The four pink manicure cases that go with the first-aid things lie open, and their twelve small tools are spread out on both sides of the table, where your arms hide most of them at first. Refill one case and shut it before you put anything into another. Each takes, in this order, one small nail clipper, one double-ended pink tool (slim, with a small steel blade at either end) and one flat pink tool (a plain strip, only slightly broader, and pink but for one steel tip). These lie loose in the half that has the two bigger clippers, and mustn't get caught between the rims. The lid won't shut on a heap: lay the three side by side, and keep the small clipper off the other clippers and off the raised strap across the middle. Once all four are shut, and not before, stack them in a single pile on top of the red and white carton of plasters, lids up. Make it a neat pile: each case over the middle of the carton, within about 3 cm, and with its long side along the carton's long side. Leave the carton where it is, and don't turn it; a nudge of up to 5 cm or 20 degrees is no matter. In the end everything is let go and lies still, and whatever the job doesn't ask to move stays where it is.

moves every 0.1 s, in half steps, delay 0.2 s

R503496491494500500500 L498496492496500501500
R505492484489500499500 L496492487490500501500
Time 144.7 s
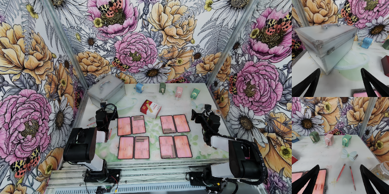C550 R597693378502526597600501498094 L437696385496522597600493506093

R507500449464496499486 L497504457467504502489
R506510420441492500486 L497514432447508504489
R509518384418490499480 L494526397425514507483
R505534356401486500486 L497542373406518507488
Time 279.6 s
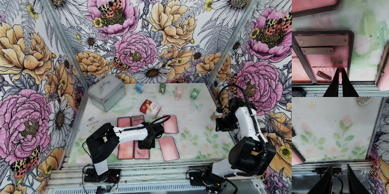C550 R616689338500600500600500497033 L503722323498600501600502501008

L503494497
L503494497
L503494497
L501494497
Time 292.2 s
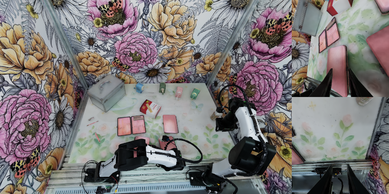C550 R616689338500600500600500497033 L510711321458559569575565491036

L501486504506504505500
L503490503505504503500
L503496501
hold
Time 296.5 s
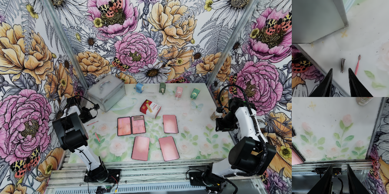C550 R616689338500600500600500497033 L401715378510589544559531425036

L500496500
L500496500
L500496500
L500496500
hold
L499496498
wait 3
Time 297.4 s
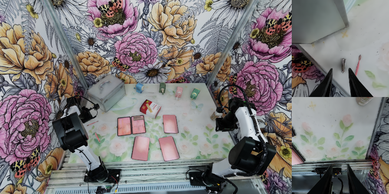C550 R616689338500600500600500497033 L401714379510589545558532425036

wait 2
L499514498498506501500
L497526497498512501500
L495542497498516501500
L495558497497520499500
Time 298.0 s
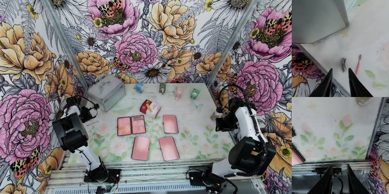C550 R616689338500600500600500497033 L401714379509589545558532425036

L497564497496516495500
L503560495496510493500
L506550494498506492500
L508546493498504494500
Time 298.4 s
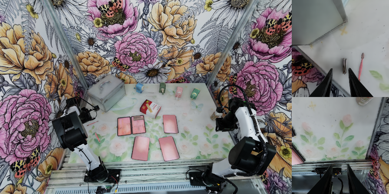C550 R616689338500600500600500497033 L399718379510589545552534421036

L510544491498504492500
L510540491495502491500
L510536491495502491495
L510534491495502491495
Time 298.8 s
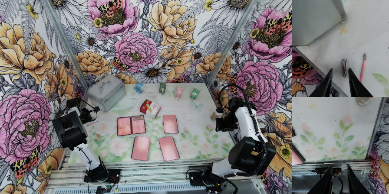C550 R616689338500600500600500497033 L399720379510588546550535421036

L509534489495502491492
L509534489495502491492
L509530489493502492492
L507526489494502495492
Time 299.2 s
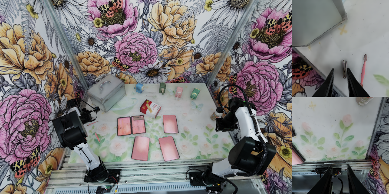C550 R616689338500600500600500497033 L399721380511588546550535421028

L505526490493500498492
L504514492496500499492
L501500496498500501493
L501500496498500501494
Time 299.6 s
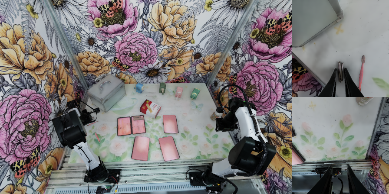C550 R616689338500600500600500497033 L400723379514588545551533420016

L501500496498500501495
L501500496498500501495
L501500496498500501495
L501500496498500501495
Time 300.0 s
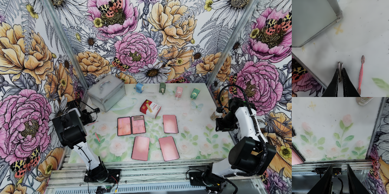C550 R616689338500600500600500497033 L400723379514588545550533420010

L501500496498500501506
L501498496
L499496498
L499496498
